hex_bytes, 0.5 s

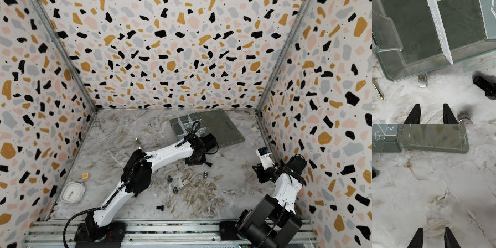R 346 760 382, -25 69 68, 94 0 35, 25. L 52 821 442, 0 97 25, 100 -2 6, 25. Camera 883, 1 76 65, 100 -1 0

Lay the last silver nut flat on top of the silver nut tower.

800800800800800800BCF8217E581082980378ABEC
